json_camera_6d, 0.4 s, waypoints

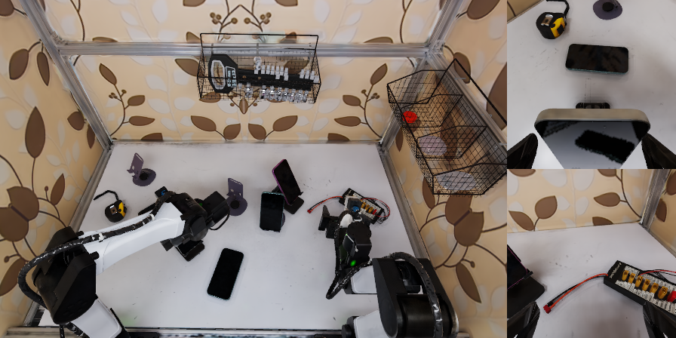R 271 129 905, 9 -60 79, 99 11 -4, 93. L -221 157 846, -47 10 88, 72 -53 44, 92. Camera 883, 0 -63 -77
{"right": {"position": [0.271, 0.129, 0.905], "rotation": [0.066, -0.790, -0.609, 0.993, 0.110, -0.035], "gripper": 0.093}, "left": {"position": [-0.221, 0.157, 0.846], "rotation": [-0.514, -0.839, -0.177, 0.719, -0.534, 0.445], "gripper": 0.092}}

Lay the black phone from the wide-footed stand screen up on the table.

{"right": {"position": [0.271, 0.129, 0.905], "rotation": [0.066, -0.790, -0.610, 0.993, 0.110, -0.035], "gripper": 0.093}, "left": {"position": [-0.221, 0.156, 0.846], "rotation": [-0.511, -0.841, -0.175, 0.722, -0.531, 0.443], "gripper": 0.090}}
